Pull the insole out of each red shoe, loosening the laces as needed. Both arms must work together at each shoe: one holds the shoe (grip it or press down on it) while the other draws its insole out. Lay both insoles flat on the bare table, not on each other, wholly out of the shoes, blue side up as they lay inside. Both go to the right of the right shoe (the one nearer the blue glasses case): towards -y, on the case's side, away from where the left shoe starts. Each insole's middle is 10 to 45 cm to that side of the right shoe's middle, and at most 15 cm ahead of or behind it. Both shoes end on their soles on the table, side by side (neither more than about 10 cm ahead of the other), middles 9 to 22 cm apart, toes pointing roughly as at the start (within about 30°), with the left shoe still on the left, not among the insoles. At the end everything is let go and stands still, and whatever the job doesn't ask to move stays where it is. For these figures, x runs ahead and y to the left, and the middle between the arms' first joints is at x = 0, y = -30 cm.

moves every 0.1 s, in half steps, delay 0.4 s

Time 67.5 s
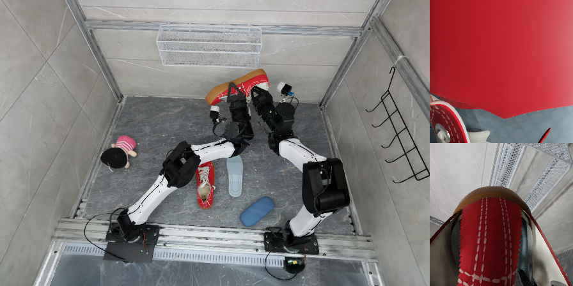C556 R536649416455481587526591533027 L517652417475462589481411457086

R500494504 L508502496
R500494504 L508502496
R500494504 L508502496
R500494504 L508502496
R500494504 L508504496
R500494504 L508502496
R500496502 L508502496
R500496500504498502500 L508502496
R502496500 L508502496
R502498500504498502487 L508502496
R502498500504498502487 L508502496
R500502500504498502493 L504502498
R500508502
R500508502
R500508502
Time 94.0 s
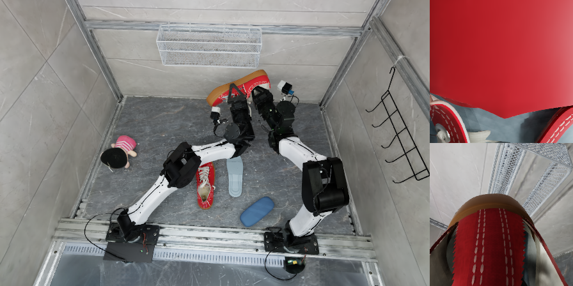C556 R536648417456481588525591533019 L518652416476462589480412457086

R488500499508494502500 L504504504
R488500499508494502500 L504504504
R488500499508494502500 L502504504
R488500499508494502500 L502504504
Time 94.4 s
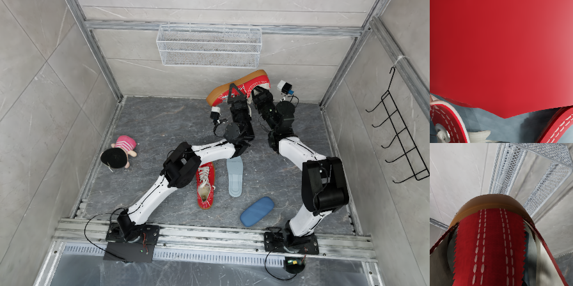C556 R536648417456480587525591534019 L518652416476462589480412457086

R490500499508494502500 L502504504
R490500499506494502509 L502504504
R490500501506494502509 L504504504
R492500500506494502508 L504504504
R492500500504494502507 L504504502
R494500500502496502507 L504502502
R496500500502496502507 L504502502
R496500500502496500507 L504502502
R494500500502496500507 L504502502
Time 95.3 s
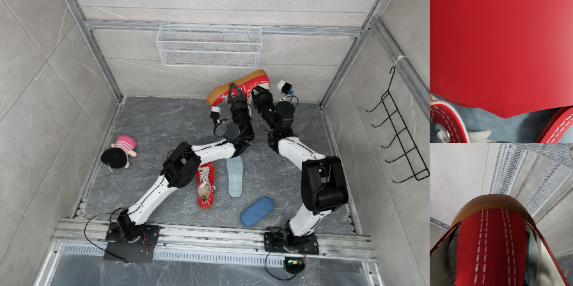C556 R536648417456479587525591534020 L518652416476462589481412458086

R496500500502496500507 L504502502
R496500500502496502507 L504504502
R496500500502496502507 L504502502
R496500500502496502507 L504502502
R496500500502496502507 L504504502
R494500500502496500507 L504502502
R496498498504496502492 L504502502
R496496498506494502492 L504504502
R496494496508494504494 L504504502
R498494494510494501500 L498504506
R498494494512492501500 L496506508
R498494494512492501500 L496506506
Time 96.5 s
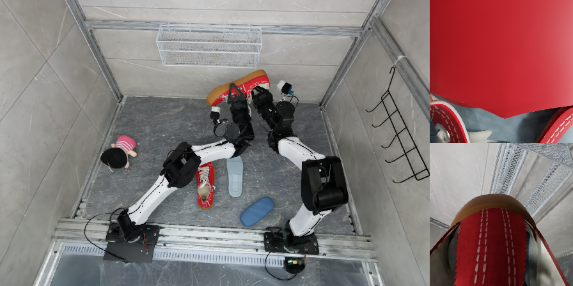C556 R536648417456479587525591534013 L519652416477462589480412457086

R498496492510492501500 L494506508
R496498492508492502500 L494506506
R496500492506494500500 L494508506
R496500494506494500500 L494506506
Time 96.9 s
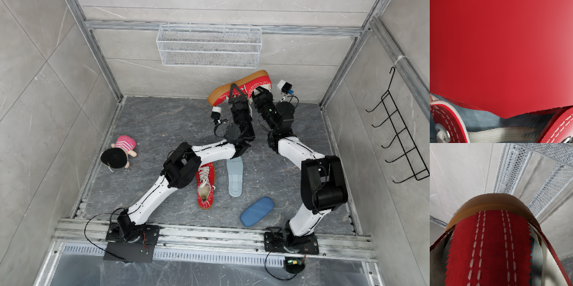C556 R536647417455476586524590537013 L519652416477461589479412457086

R496502496506494500508 L496506506
R496502496504494500508 L496506506
R496504498502496500507 L496506506
R498502498500496500506 L496506504
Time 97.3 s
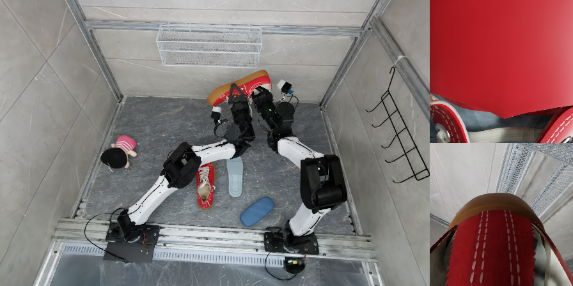C556 R536647417455475586523590538013 L519652416477461589479412457086

R498502498500496500505 L496504502
R498500496500496500505 L496504502
R496500496500496500505 L496504502
R496500496500496500505 L496504502
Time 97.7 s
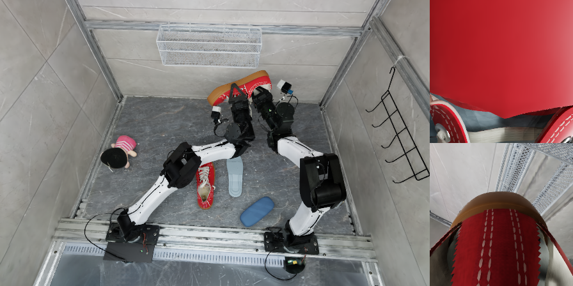C556 R536648418454475585523589539015 L519652416478462590482411458086

R496500496500496500505 L496504502
R496500496500496500505 L496504502
R496500496500496500505 L496504502
R496500496500496500505 L496502502
R496500496500498500505 L496504502
R496500496500498500505 L496504502
R498500496500498500505 L496502502
R500500498500498500505 L496504502
R502500494500498500496 L496504502
R501502490 L496502502
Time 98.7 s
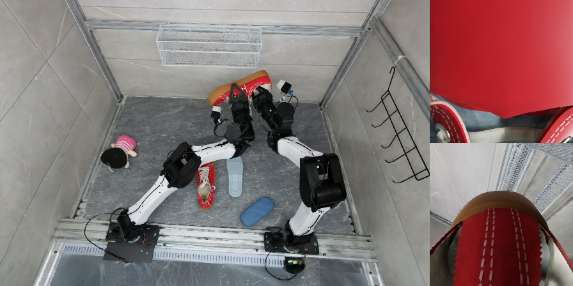C556 R536648418454475585523589539016 L519652416478462590482411458086

R503502486 L496502500
R509504487
R513500489500508500509
R514496493502508500509
R516492497502510498506
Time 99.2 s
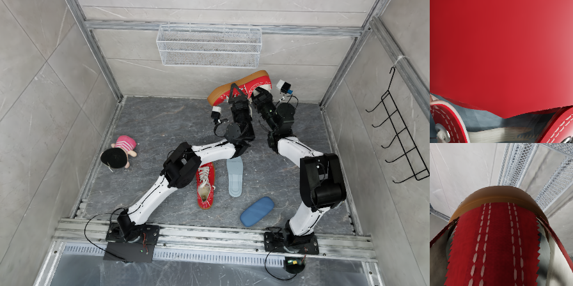C556 R535648416451474583521589540012 L519652416478462590480412457086

R514494499500510498500
R512494503500510498500
R512492505500510498500
R510492507500510498500
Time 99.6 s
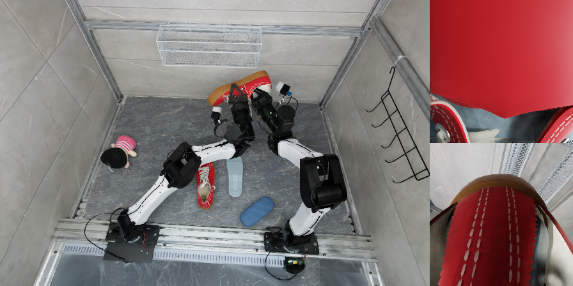C556 R534649415450474582520589540019 L520652416478462590480412458086

R509492512500510498500
R507490514498510498500
R507490518498512498500
R509490517498512498500
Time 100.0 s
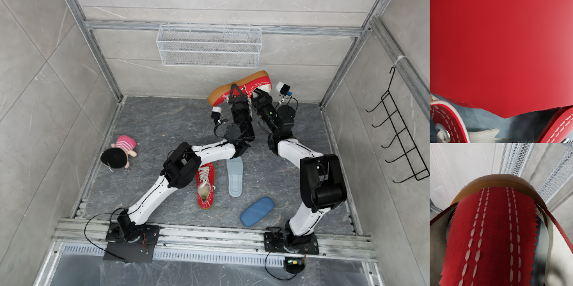C556 R534649415450474582520589540019 L519652416478462590481412457086

R509488515500512498500
R509488515500512498500
R511488515500512500500
R511488515500512500500
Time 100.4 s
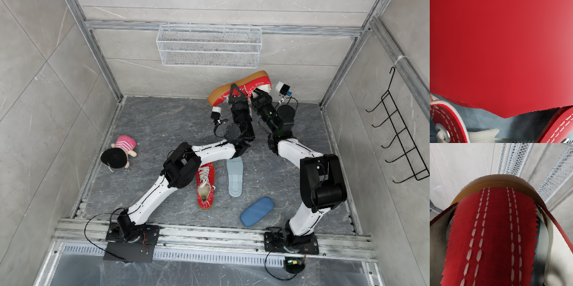C556 R534649415449475582520590539019 L519652416477462590481411458086

R511488515500512500500
R511486513502512500500
R513486511502510500500
R515486509504508502500 L506500498
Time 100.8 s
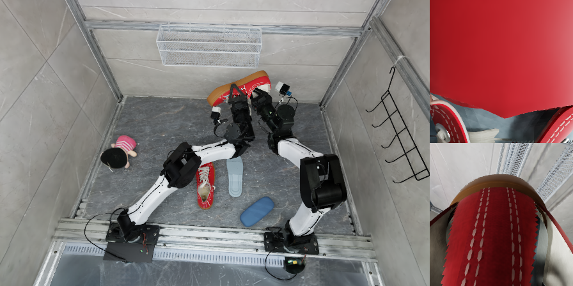C556 R534649416449476583521590539020 L519652416477462590481411458086

R512486505504508502500 L508500496
R510486503504506502500 L508500496
R510488503504506502500 L508500496
R510488503504504502500 L508500496
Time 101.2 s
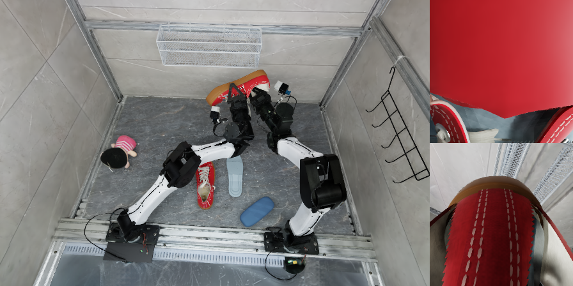C556 R533650417450478584523590537020 L518652417476462589481412457086

R510488501504504502500 L508500496
R512488497506500502500 L508500496
R514488493508496502500 L508500496
R515488489510494501500 L508500496
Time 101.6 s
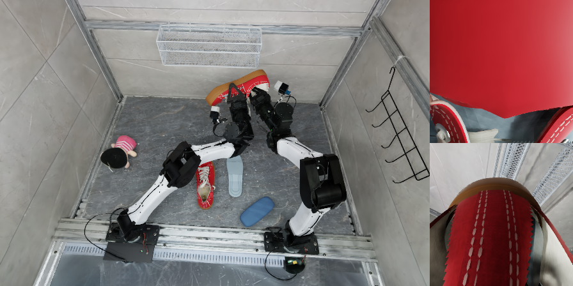C556 R533649417451478584523590537021 L518652417476462589481412457086

R517488485512490499500 L508500496
R519488483512488499500 L508500496
R519488479514486499500 L508500496
R517488481514490499500 L506500498
R513488483514492501500 L504500498
R511490485514494501500
R511488487516494501500
R509488487516494501500
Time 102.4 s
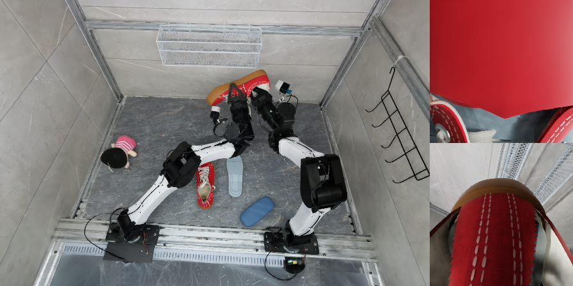C556 R534649416447477582521589540020 L518652417477462590481411458086

R509486489514494501500
R508486492512494501500
R506488496510494501500
R504486498510496501500
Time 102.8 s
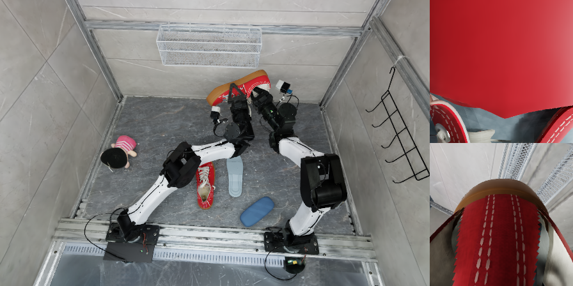C556 R534648416446475581521588542020 L518652417477462590481411458086

R504486500510496499500
R502486502508496500500
R500484504508496500500 L504500498
R502484504508496500500 L506500498
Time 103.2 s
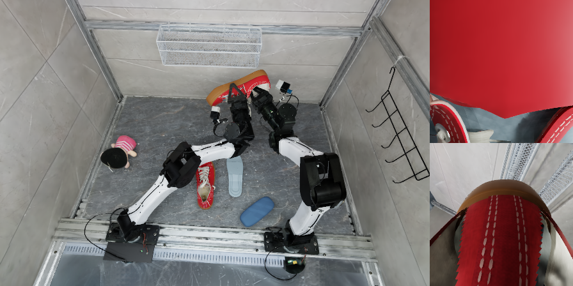C556 R534648416446474580521588543020 L518652417476462590481411458086

R502484502508498502500 L506500496
R504484500508498502500 L508500496
R506484500506498502500 L508500494
R506484500506498502500 L508500494
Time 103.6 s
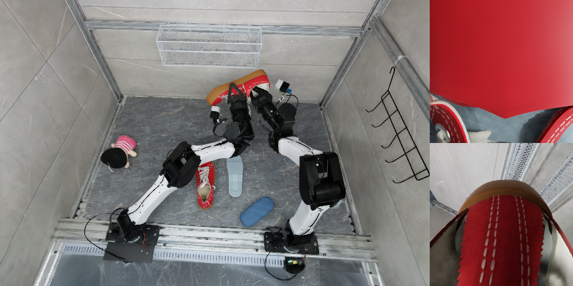C556 R534648416445473579520588543020 L518652417476463590481411458086

R504484500508498502500 L508500494
R504486500508498502500 L508500494
R506486500506498502500 L508500494
R506488502504500500500 L510500493
R506492502500504500500 L510500493
R506494504496506500500 L510500493
R508498504492508498500 L510500493
R510502505490510499500 L510498493
R510504505488512499500 L512498493
R510506503486512501500 L512496493
R508508504484512499500 L512496493
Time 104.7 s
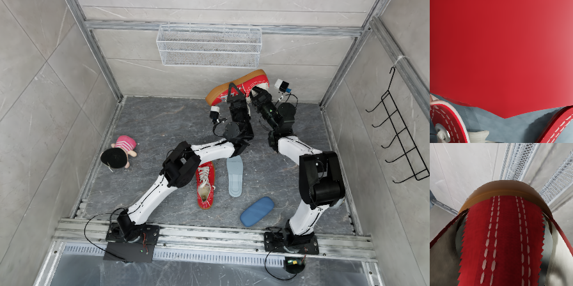C556 R533649417445474580521588543020 L517653417475463590482411458086

R508510504484512499500 L512496491
R506512504484512499500 L512496491
R506510502486510501500 L512496491
R504508500490506501500 L512496493
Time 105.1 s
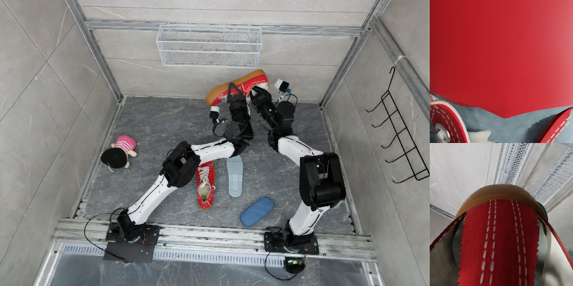C556 R534649418449478583524590538021 L517653417475463590482411459086

R502508498492502500500 L512496493
R502508498494500500500 L512496493
R502506498 L512496493
R500506498 L512496493
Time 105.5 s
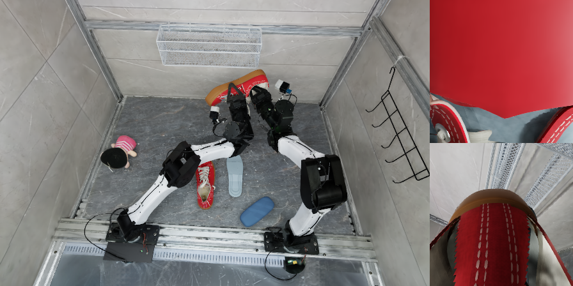C556 R535650418453482586526591533021 L517653417475464590482411459086

R500506498 L512496493
R502506498 L512494493
R504508496494500500500 L512494493
R506508494492500500500 L512496493
R508510494492502498500 L512496493
R510510491492502498500 L512494493
R509510489492502500500 L510496493
R511512489492500500500 L510496493
R511512489492500500485 L510496493
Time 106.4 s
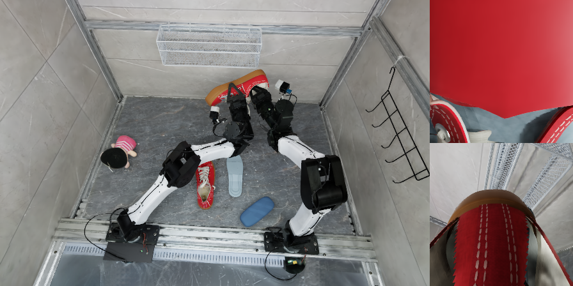C556 R535650418453483587526591532021 L517653417475464590482411459086

R509512489494500500485 L508496496
R505512488494498500493 L506496500
R493516484494492498500 L497500510
R491520485494492498500 L495500510
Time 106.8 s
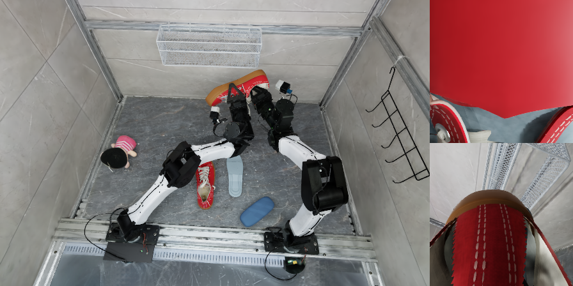C556 R536650418455484588527592530013 L518653417475463590481411459086

R491520483494492498500 L495500510
R491520485494490498500 L495502510
R489522487494492498500 L493504510
R490522493494492496500 L491506511
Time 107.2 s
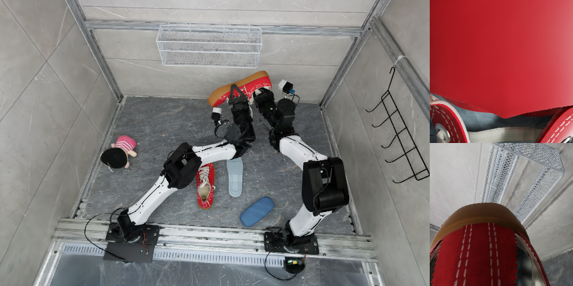C556 R538649419458484589527592529002 L520652415477462590480412458086

R490520497494492496500 L489506511496496500490
R492512496496494498500 L490506509
R494508498 L492506506
R496506498 L492504504
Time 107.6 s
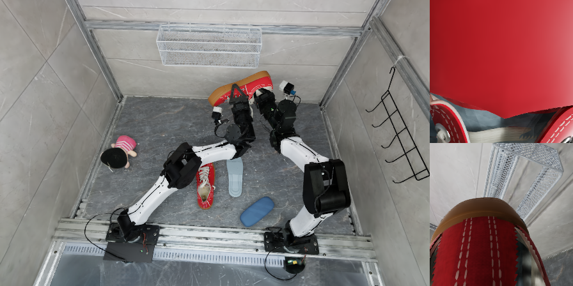C556 R538650417457485589527592528002 L520652415479461590480412457086

R498504500 L492504502
L494502500
L494502500
L494502500
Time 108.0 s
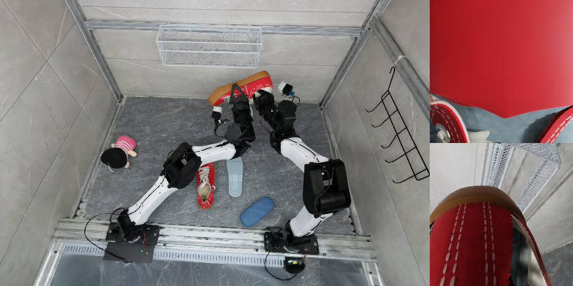C556 R537651416455486588526592528002 L520652416479461590481412458086

R502496494508500502496 L494502500
R501490486518498505500 L494502500
R499478478533494508500 L494502500
R498460474543490511500 L496500500
R497450476551486513500
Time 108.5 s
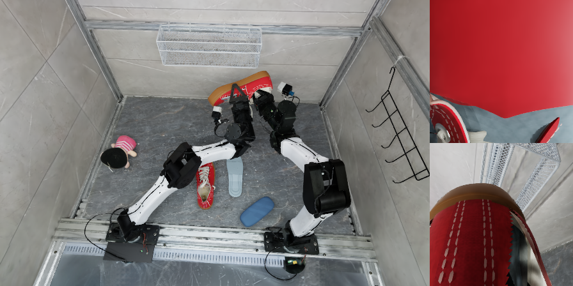C556 R537652416454487588526592528000 L520652416479462590481411458086

R497450478555484513500
R493452488545488509500
R490452497535492508500
R486454507524496505500 L504498496
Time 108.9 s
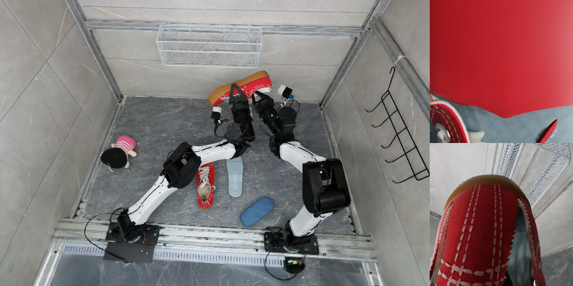C556 R536650413451472582520588543000 L519652416477462590480411458086

R485456519518500503500 L504500498
R491468521508504502500
R493482516498506500500
R495498514486508497500 L504498498
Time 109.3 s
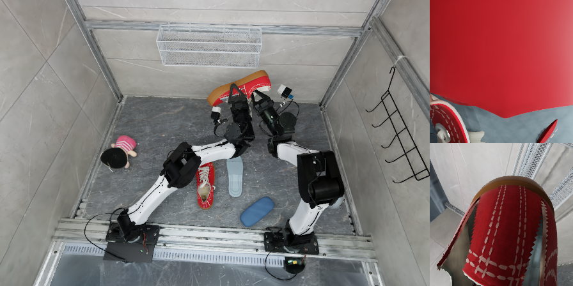C556 R535647413449461577516583553000 L519652416477463590480411458086

R499502514476512493500 L504498498
R501504510471514492500 L504494498
R503506510469516492500 L504494498
R504510508474514494500 L504494498
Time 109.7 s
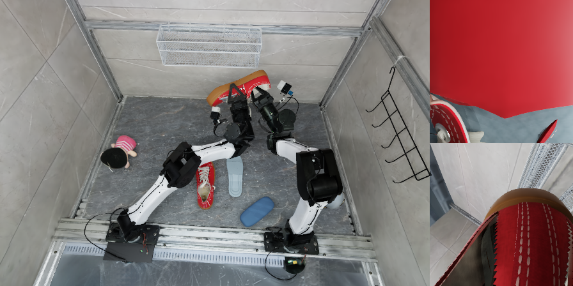C556 R535646415449462577517583553000 L518653417476463590481411458086

R506514506478512493500 L504492498
R506510496490506497500 L502494498
R507506486496502502500 L500492498
R513512475 L498492500
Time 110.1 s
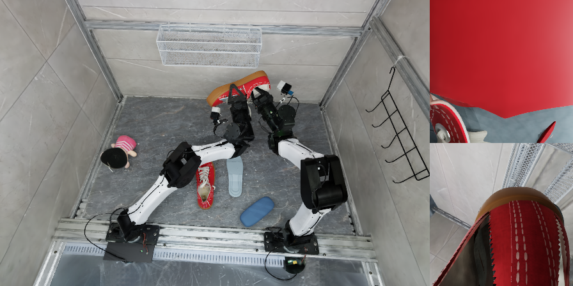C556 R535647415452475584523589540000 L519653417477463590481411458086

R518516467494502504500 L496492502
R517518477494502502500 L496492502
R515508487496502500500 L498492500
R512494497 L498494498
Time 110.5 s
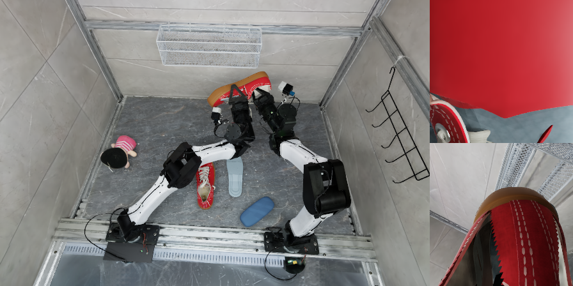C556 R537648413454478586525590537000 L520654416477463590481411459086

R510492503500504500500 L498494498
R504488506500504500528 L496494498
R503484510502502500528 L498494500
R499476514504502502520 L498496500
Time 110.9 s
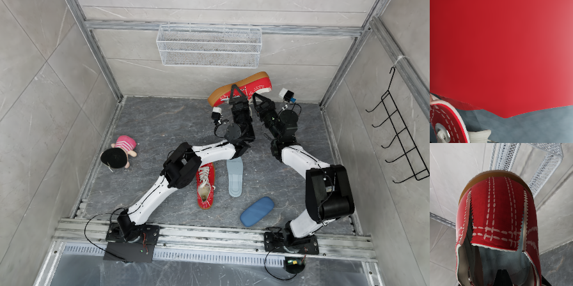C556 R538652410454482587525591532000 L520653416478463590481411459086

R495466520508502502500
R492464529508504502500
R494464532508504502500 L504498498
R492470533508504502500 L506500496
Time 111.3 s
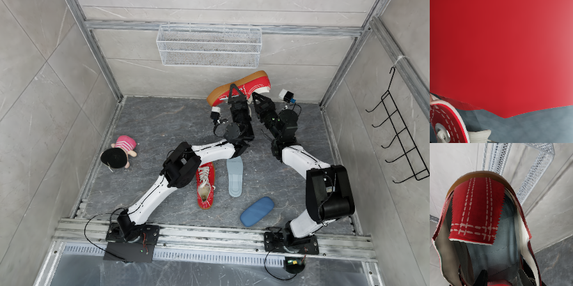C556 R538654410454485587526592529027 L519653416477462590481411458086

R490476529508502502493 L508500496
R490478529506502502493 L508500496
R488480529506502502500 L508500496
R489478525506502502500 L508500496
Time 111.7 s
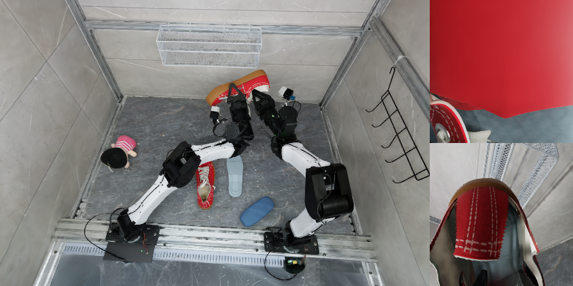C556 R538652413454485587526592530027 L518653417476462589481412457086

R491480521506504502500 L508500496
R493486518504504500500 L506500496
R493486516504504500487 L506500496
R493486516504504500487 L506498496
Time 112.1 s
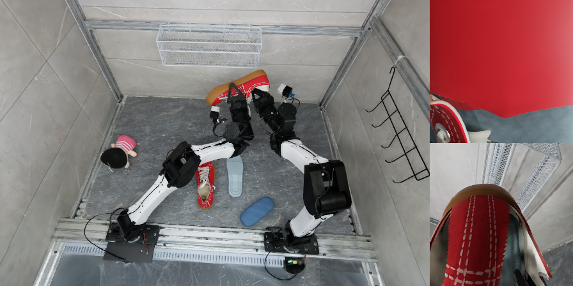C556 R537651415454485587526592530021 L518653417476462590481411458086

R493486516504504500493 L504498496
R493484514506502500500
R491482513506502500500
R491482513508502500500
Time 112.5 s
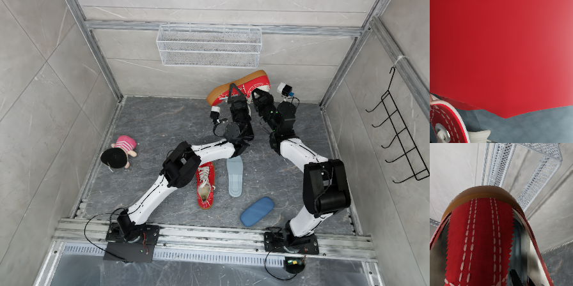C556 R537651416455486588526592528006 L519653416477463590481411458086

R492482508508502502500
R494484506508500502500 L502504500
R498486502506500502500 L506506498
R500486500506500502500 L506506498
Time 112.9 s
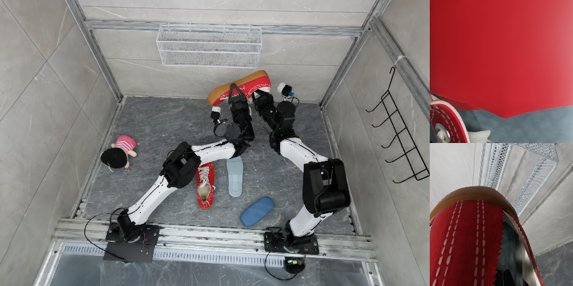C556 R537652417455486588526592528004 L518652416477462590481411458086

R502486500 L508506496
R502486500 L508506496
R502486500 L508506496
R502486500 L508506496
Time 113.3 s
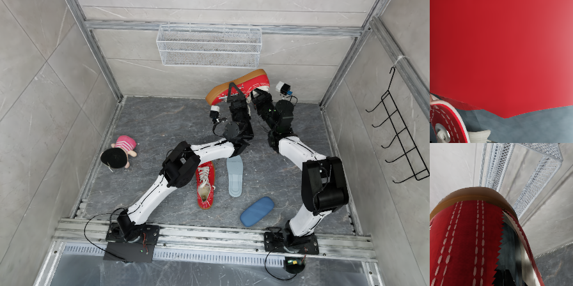C556 R536651418455486588526592528004 L518652417476462590481411458086

R502486500 L508506496
R505486490510500501496 L508506496
R509488481514498503500 L508506496
R510490473520494505500 L506506498
R514492465524492507500 L506508500
R510484463533488508500 L504510504
R504476464539484510500 L498510506
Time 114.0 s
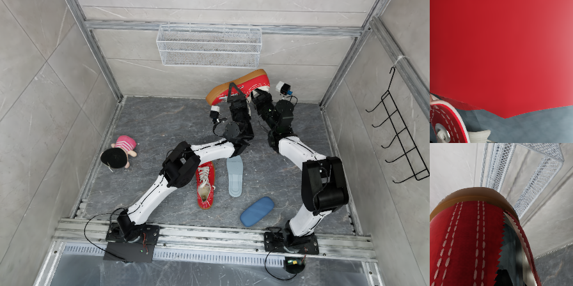C556 R536651418455484588526592530000 L518651417476462589480412457086

R496474470539482510500 L495508510
R494472472537482508500 L493508510
R491478485524486505500 L493508510
R490482497514490503500 L493508510
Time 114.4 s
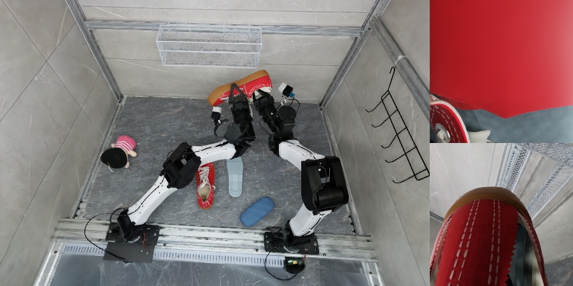C556 R536647414453468582521586546000 L520651415478462590479412458086

R490486509504494502500 L492508508
R495492516498498500500 L494506508
R497504514488500499500 L496508506
R501510512482504497500 L500508502
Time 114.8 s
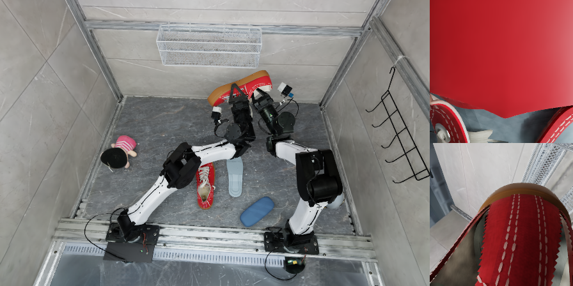C556 R535644413450456575517580557000 L520651415478462590480412458086

R507516510472508494500 L504508500
R510522507463512492500 L506506498
R512526503459512490500 L504506498
R514528501459514492500 L504504496
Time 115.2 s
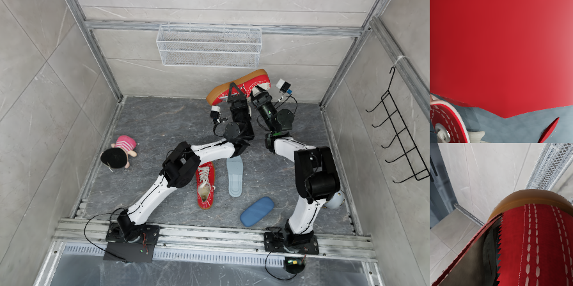C556 R533643415450457575516580557000 L518651417477462590480412457086

R516528495466512494500 L506506496
R515530491468510498500 L504506498
R519528485476506503500 L504504500
R523528479481502509500 L504504502
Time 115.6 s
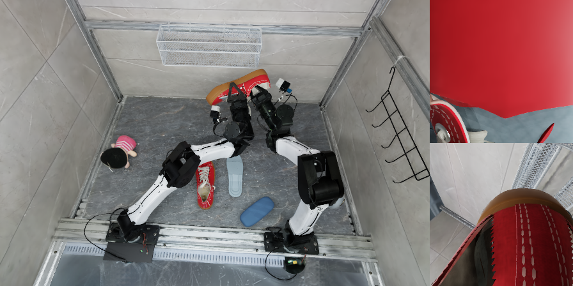C556 R534644416451469582523585546000 L518652417477462590481411458086

R525530476483502511500 L504504504498498506490
R521530477485500513500 L500506508498498506490
R519530477487498511500 L497506510500498506490
R517530475487496509500 L495504512
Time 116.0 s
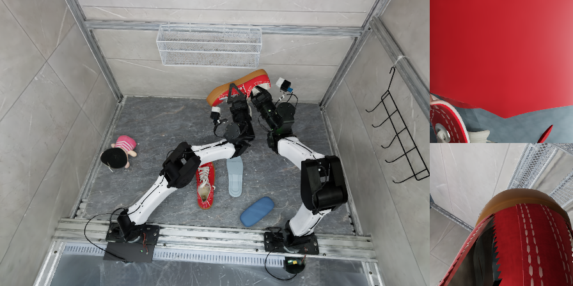C556 R534644415452472583528585545000 L519652415476463590478412458086

R516528473488496507500 L491506513
R512524471488494507500 L487504511
R506520474490492505500 L483500513
R503520476488492505500 L479500515498494496490
